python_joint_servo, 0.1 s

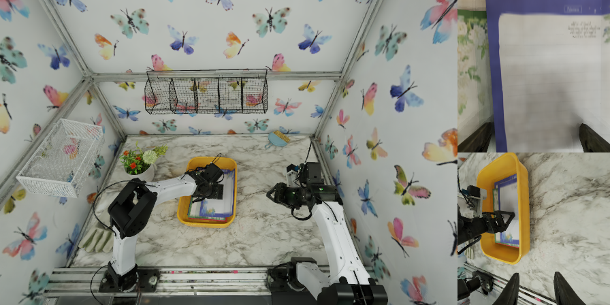R joints -2 62 56 -59 -31 16, 240 -228 204, 40 50 -77, -7 -82 -57, 40. L joints -43 117 79 -32 -10 -36, 348 25 38, 36 -9 -93, -11 -99 5, 92. Camera -120 -65 901, 63 0 -77, -1 -100 -1
right.servo_j([-0.036, 1.082, 0.984, -1.028, -0.535, 0.273])
right.gripper.move(0.040)
left.servo_j([-0.744, 2.047, 1.373, -0.558, -0.169, -0.621])
left.gripper.move(0.092)

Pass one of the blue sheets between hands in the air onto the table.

left.servo_j([-0.744, 2.048, 1.378, -0.557, -0.172, -0.629])
left.gripper.move(0.094)
